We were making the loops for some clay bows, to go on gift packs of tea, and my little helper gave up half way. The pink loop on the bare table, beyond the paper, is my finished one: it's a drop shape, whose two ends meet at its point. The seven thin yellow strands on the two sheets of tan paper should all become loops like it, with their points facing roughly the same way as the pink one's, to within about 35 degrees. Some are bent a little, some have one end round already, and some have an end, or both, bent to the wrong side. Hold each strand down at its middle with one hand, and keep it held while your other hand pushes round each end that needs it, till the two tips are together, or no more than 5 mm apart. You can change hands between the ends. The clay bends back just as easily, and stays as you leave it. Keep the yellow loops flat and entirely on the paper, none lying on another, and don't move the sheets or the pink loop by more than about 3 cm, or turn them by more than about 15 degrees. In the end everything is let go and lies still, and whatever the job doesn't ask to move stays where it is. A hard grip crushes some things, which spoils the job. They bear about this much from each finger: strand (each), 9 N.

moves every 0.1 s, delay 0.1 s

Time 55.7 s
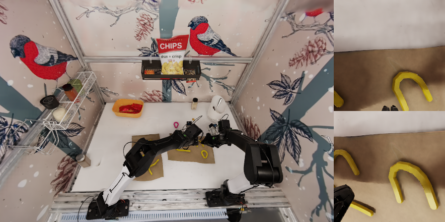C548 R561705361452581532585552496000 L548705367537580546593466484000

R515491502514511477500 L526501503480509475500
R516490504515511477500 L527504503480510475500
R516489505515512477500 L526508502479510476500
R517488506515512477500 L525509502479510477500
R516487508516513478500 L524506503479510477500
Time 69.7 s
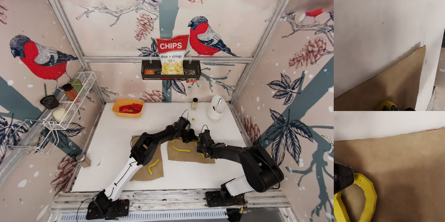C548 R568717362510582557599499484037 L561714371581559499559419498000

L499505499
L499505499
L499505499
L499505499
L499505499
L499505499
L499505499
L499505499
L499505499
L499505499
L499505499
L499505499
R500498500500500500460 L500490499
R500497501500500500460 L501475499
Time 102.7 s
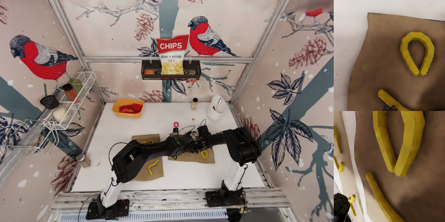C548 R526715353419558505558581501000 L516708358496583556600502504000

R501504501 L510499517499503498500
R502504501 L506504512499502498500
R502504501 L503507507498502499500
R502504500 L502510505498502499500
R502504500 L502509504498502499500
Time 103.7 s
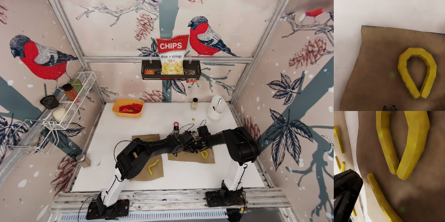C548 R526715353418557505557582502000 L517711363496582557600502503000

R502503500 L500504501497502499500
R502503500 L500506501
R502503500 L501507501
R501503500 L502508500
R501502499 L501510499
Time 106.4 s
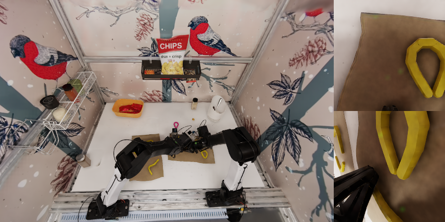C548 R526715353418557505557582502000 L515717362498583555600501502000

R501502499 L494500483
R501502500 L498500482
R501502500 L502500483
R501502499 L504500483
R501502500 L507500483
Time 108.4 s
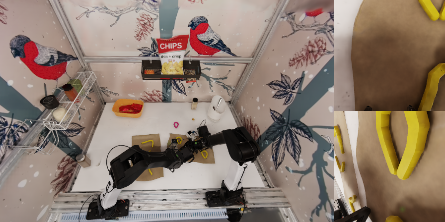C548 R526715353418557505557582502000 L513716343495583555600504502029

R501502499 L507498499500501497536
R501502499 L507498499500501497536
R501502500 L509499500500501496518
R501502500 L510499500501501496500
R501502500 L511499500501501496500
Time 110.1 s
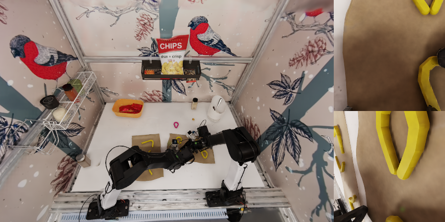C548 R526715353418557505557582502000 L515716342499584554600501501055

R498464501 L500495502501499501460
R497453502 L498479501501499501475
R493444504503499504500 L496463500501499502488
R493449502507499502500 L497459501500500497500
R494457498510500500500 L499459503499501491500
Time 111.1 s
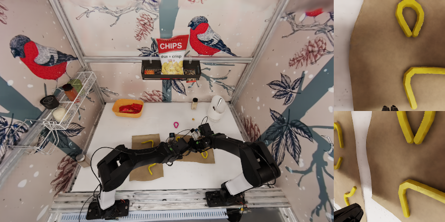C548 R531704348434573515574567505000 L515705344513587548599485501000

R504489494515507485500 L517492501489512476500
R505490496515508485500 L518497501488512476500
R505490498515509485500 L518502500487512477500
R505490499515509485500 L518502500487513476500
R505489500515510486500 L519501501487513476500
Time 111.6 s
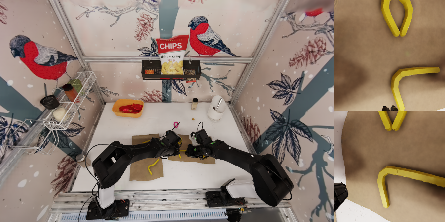C548 R534706343456585530590543510000 L519706347538586533592460498000

R505491501514510485500 L520500502487513476500
R505494501513510484500 L521499503488513476500
R503491503514510485500 L521497503488513475500
R501488505515511486500 L522493505489513474500
R500486506516511486500 L522491506490513474500
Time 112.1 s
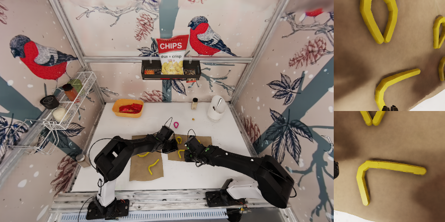C548 R538708341482588544598515510000 L523708350561577516578438499000

R498483508517511487500 L522489507490513473500
R499484508513509493500 L520493505493511479500
R500487507509507499500 L517497503496508485500
R499488506506506503500 L514496500499506490500
R495489505504504505500 L510498498500505493500
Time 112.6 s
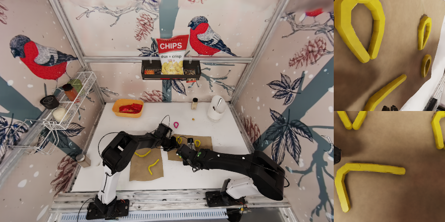C548 R541708341503583556600494504000 L528709353577564503564423501000

R493490503502502506500 L507499498500504494500
R491491502502501506500 L506502497499504495500
R490491502502501507500 L504505496499503496500
R490490502502501507500 L503507495498503497500
R490491502502501506500 L502508495498503497500
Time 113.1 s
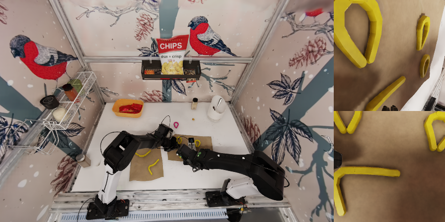C548 R542708341505582557600493502000 L529710353578562503562422500000

R491491503502500506500 L502508494498503497500
R491491503501500505500 L501506494498503498500
R493493503501500504500 L501504494498503497500
R495496502 L501503494498503497500
L501503494498503498500
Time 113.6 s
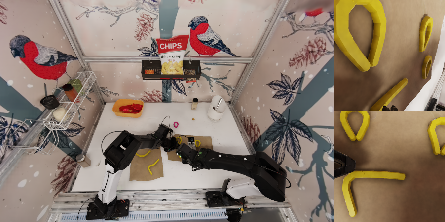C548 R540706342502581558600497501000 L529711353578562503562422500000

L501503493498503498500
L500504494498502498500
L500503496
L500501498
hold
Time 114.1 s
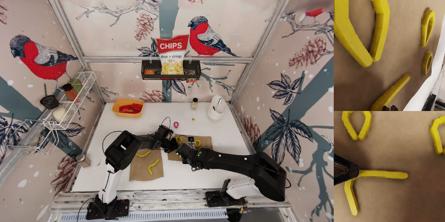C548 R540706342501582558600498501000 L529713352579561500561421500000

hold
hold
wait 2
R501502505 L499502501
R503504511 L498503501
R503504523501500501500 L498505501
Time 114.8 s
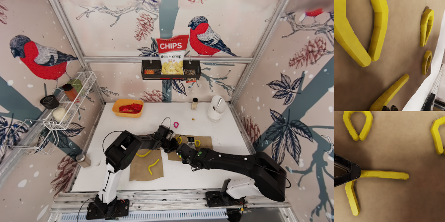C548 R539706342500581558600499501000 L529712351580560500560420500000

R503505533 L498506501
R503508536 L499508500
R501509536501496500500 L499509500
R498507525501496500500 L499508500
R498506520501496500500 L500505500
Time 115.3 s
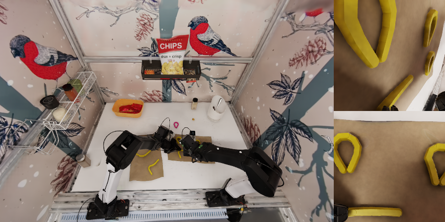C548 R543707354502581559600500497000 L529714351580560500560420500000

R497506518500496499500 L500504500
R499511514499497499500 L499505500
R501515509498497498500 L499505500
R501517503498497498500 L499505500
R501515501498498498500 L499505500
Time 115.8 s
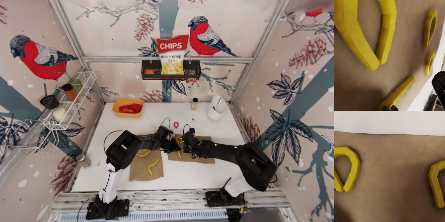C548 R543709360500581559600500499000 L529714352580560500560420499000

R502514499 L499504500
R503513497498499498500 L499504500
R504512496498499498500 L499504500
R505512496497499498500 L499504500
R505512495497499497500 L499504500
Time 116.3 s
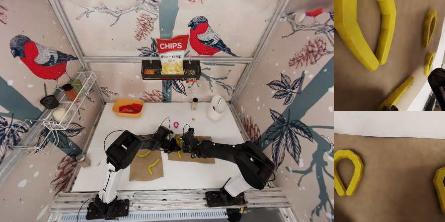C548 R542710361499580560600501500000 L529714352581559500559419499000

R505511496497499497500 L499504500
R504513496497499498500 L499504500
R503513497 L499504499
R501510499 L499503499
R499509500 L499503499
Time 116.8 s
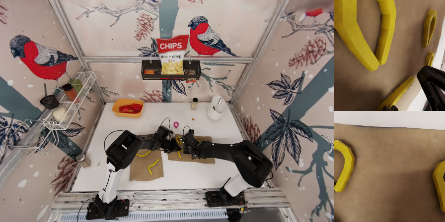C548 R543714359500582558600499501000 L529714352581559500559419499000

R499508501 L499503499
R499506500 L499503499
R500504500 L499503499
L499503499
L499503499
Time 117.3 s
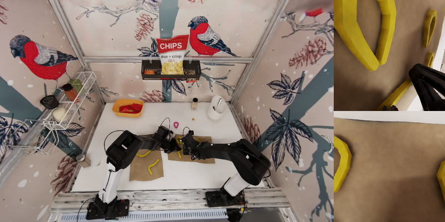C548 R543716360500582558600499501000 L529714352581559500559419499000

L499503499
L499503499
L499503499
L499503499
L499503499
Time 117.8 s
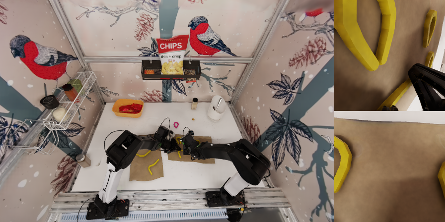C548 R543716360500582558600499501000 L529714352581559500559419499000

L499503499
R500500494 L499503499
R499500488 L499503499
R499499489 L499503499
R499497492 L499503499
R500498494 L499503499
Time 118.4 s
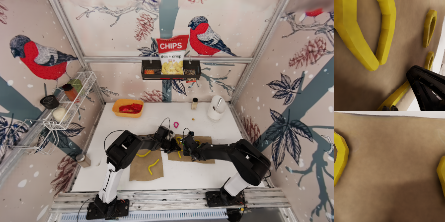C548 R544717358500582558600499501000 L529714352581559500559419499000

R500498495 L499503499
R500497495 L499503499
R500498496 L499503499
R500498498 L499503499
R500498500 L499503499
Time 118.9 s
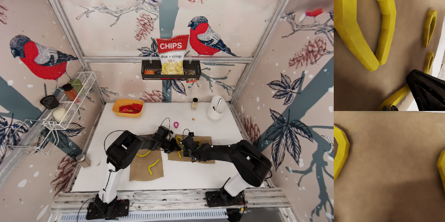C548 R544717357500582557600499501000 L529714352581559500559419499000

R498498494 L499503499
R496500488 L499503499
R494500485 L499503499
R494500486 L499503499
R495500488 L499503499
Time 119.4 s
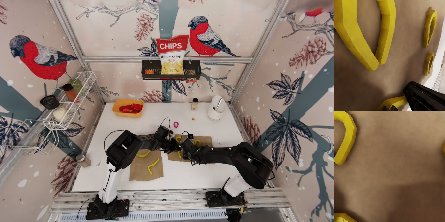C548 R542717352499582557600499502000 L529714352581559500559419499000

R496500489 L499503499
R498499492501502499514 L499503499
R499499493501502499512 L499503499
R501499495501502499520 L499503499
R503499496501502500511 L499503499
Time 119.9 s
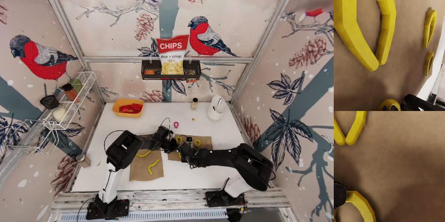C548 R539717348500582557600499502014 L529714352581559500559419499000

R504499495501502500506 L499503499
R504498494 L499503499
R503498494 L499503499
R504499495 L499503499
R503499498 L499503499
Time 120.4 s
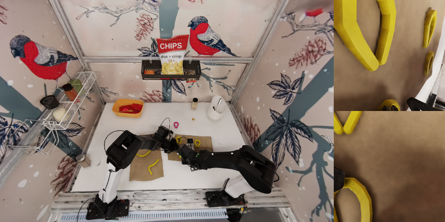C548 R540717345500582557600500501022 L529714352581559500559419499000

R503499500 L499503499
R501499502501500499540 L499503499
R501498502501500499540 L498503499
R501498502501500499526 L498503499
R500498503502500499506 L498503500
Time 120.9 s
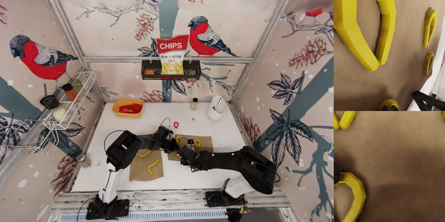C548 R541717344500582557600499501063 L529714352581559500559419499000

R500498503 L499503499
R499499503 L499503499
R499499502 L499503499
R499499502 L499503499
R498500501 L499503499
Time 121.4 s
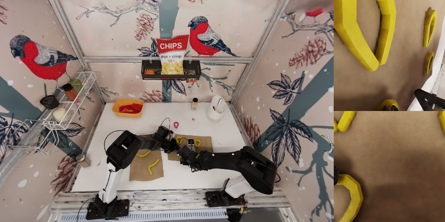C548 R541717344501582558600498500067 L529714352581559500559419499000

R498500501 L499503499
L498503499
L498503499
L498503499
L499503499
L499503499
L499503499
R500499500499500500460 L500488499
R500497500499500500460 L501473499
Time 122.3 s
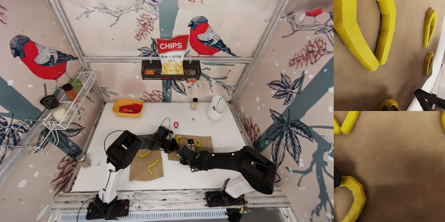C548 R541716344501581558600499500058 L529714352581559500559419499000

R500496500499500500460 L501465499
R500478500499500500471 L500453500
R500460500499500500482 L502441501503500498500
R499448500 L505442503505501495500
R502449498 L507448505507501494500
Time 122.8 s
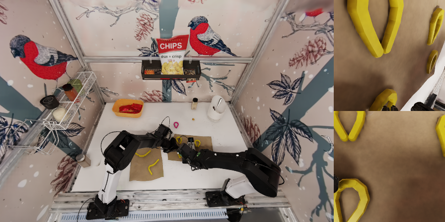C548 R540709346500581559600500500000 L527711351576565498565424505000

R508472493497500497500 L507460504506502494500
R510491491496500495500 L506466503506502494500
R509500491496500496500 L507466504507502493500
R506500494497500497500 L508465505507502492500
R496497492498499499500 L500461501508500492500
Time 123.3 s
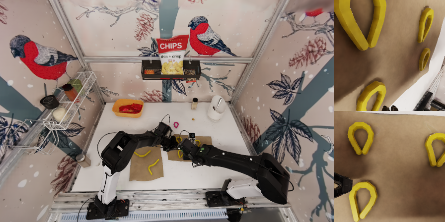C548 R540700345500581559600500501000 L527707351576565498565424506000

R486494489499498500500 L491462496509499492500
R474494485500496500500 L478476488506497494500
R468496484500496500500 L468495482502496496500
R472499485499498500500 L467507485500495498500
R473499485499499500500 L466508486500494498500
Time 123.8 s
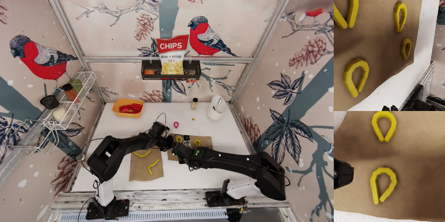C548 R531699339496581558600498510000 L521697346579561504561421501000

R471498485500499501500 L466504486501494497500
R473498486500499501500 L470501487502494497500
R472499485500499500500 L468500488502493497500
R472499485500499500500 L467502486502493497500
R473499486500498500500 L468504486501494498500
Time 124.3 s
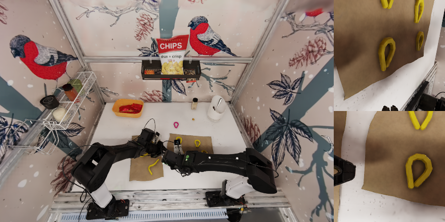C548 R518699332491582557599499517000 L507700340579561510560420505000

R473500486500498500500 L467505486500494498500
R472500485500498500500 L466505485501494498500
R473500486500498499500 L468506484501495498500
R472500485500498499500 L468506482501495499500
R471500485500498499500 L467506481501496498500
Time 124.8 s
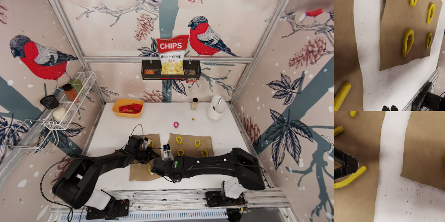C548 R505699325486582556597499524000 L493702334577561518560421512000

R474500486500498499500 L469506481500496499500
R478503489501499500500 L475514482
R484506493501500500500 L482520483496500500500
R487507496 L486524483495500500500
R487506498500500501500 L489521486496500499500
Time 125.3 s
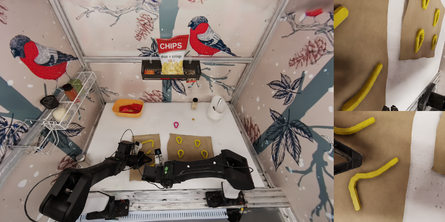C548 R495700320483582556596499530000 L482704329576561524559421514000

R490503499 L493516489497501499500
R495505500 L496513493
R497508500 L499511495
R499511500500501499500 L500512494
R503515500 L500513494
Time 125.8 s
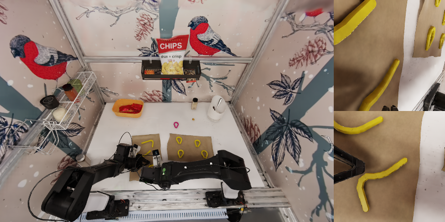C548 R492701319481581556595501530000 L480709327575562523559421516000

R505517499500501497500 L500512495
R506516499500501497500 L500511495
R505514499 L500509495
R505511500 L500507495
R505509500 L500506494
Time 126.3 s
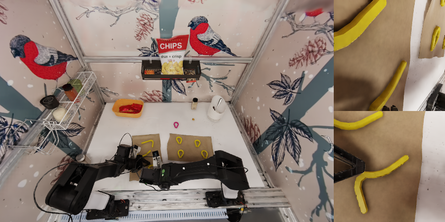C548 R492704319482581556595500530000 L480711327575562523559421516000

R505508500 L500506494
R505508500 L499507493498501498500
R505508500 L499507493497501498500
R504507500 L499505494
R503505500 L500501497
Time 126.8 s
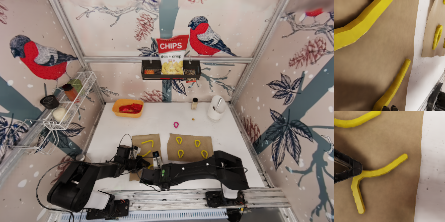C548 R493705319483581556595499530000 L480712326576561522559421517000

R502502500
R501500501
hold
hold
hold
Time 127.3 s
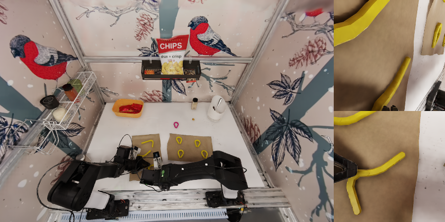C548 R494706319484581556596498529000 L480712326577560522558420517000

R495498508500501501500 L502501500
R490497516500501502500 L504501500
R487499529 L504501500
R484500540 L503501500
R486499533 L502501500
R484501532500498502500
R482501532499497503500
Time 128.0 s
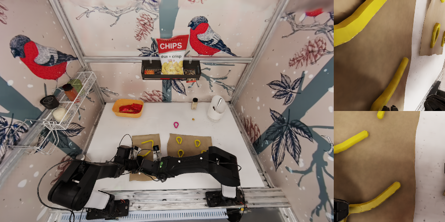C548 R492708331487581558597498525000 L481712326577560522557420516000

R482500526499497503500
R485500524499497503500
R485499521499497503500
R488505516498497502500
R491511511498497501500
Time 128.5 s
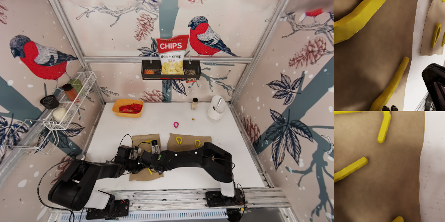C548 R489710340487580558597498525000 L481712326577560522558420517000

R495510507498497501500
R494506504498497501500 L500502500
R495502502498497501500 L500503500
R496502501498498501500 L500505500
R497502501498498501500 L500505500
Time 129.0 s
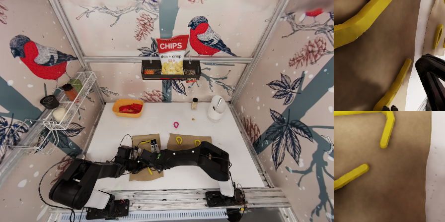C548 R488712342487580558597497526000 L481713326576561522558420518000

R497502501498498501500 L500505500
R497501501 L500505500
R498504500 L500504500
R498506500 L499504499
R498507500 L499504498
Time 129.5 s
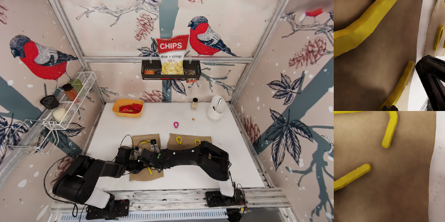C548 R488713342485581557596498527000 L481714327577560522557420516000

R500508500 L498504497
R501509500 L498504497
R502507500 L498504497
R501504500 L498504497
R501502500 L498504497
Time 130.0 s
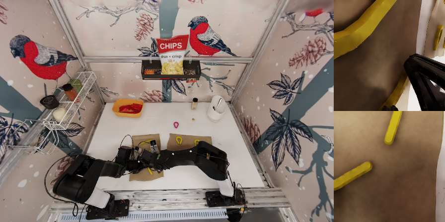C548 R487716342485581556596499528000 L481714327577559523557419516000

L498503497
L498503497
R502501500 L498503497
R502501500 L499503497
R502501500 L499503497
L499503497
L499503497
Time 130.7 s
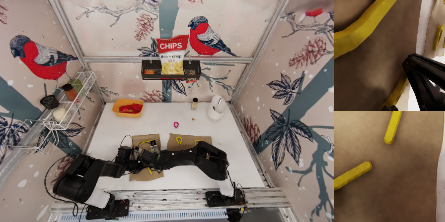C548 R487716342485581556596499528000 L481714327577559523557419516000

L499503497
R505500496 L499503497
R509500492 L499504497
R508498493 L499504497
R507497495 L499503497
R506496497 L499503498
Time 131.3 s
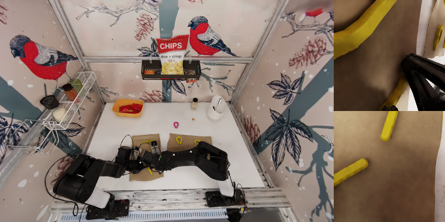C548 R488717342484581557596500528000 L481714327577559523557419516000

R508497496 L499503497
R508496496 L500503497
R508497496 L500503497
R506496497 L499503498
R504496497 L499503498
